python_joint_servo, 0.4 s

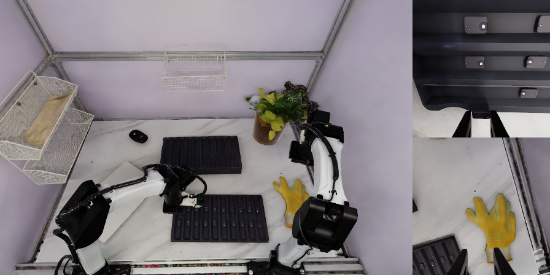R joints -19 92 94 -75 0 -1, 331 -410 212, 28 -9 -96, -30 -95 0, 27. L joints -48 105 73 -57 0 44, 225 57 43, 1 -1 -100, -100 4 -1, 17. Camera -121 -55 905, 63 -2 -77, -2 -100 0
right.servo_j([-0.333, 1.612, 1.644, -1.300, -0.007, -0.017])
right.gripper.move(0.027)
left.servo_j([-0.838, 1.837, 1.282, -0.998, -0.004, 0.773])
left.gripper.move(0.017)

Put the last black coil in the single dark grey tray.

left.servo_j([-0.846, 1.841, 1.313, -0.972, -0.003, 0.752])
left.gripper.move(0.001)
